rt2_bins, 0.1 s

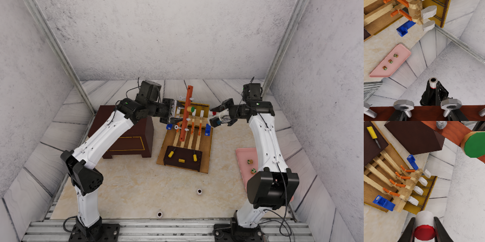R 407 -210 338, 50 67 -55, 49 30 82, 24. L 391 -68 353, 35 -78 -52, 69 -15 71, 48. Camera -129 -73 881, 67 1 -74, 0 -100 -1

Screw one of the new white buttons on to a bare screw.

0 127 136 139 130 116 135 202 128 128 128 128 128 128 241
